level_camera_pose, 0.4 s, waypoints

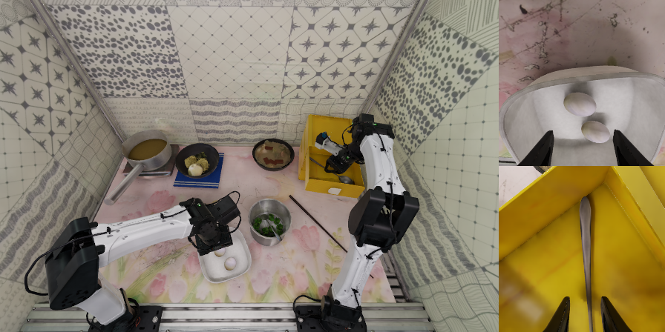R 308 616 497, -21 94 27, 72 -4 69, 31. L -101 725 243, 9 100 5, 95 -10 31, 59. Camera 800, 1 78 63, 100 -1 0
R577654374479594527572496569031 L475681311509600505595490531059

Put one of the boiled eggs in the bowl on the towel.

R577655376480593530572493569026 L475690311508600505595491531058
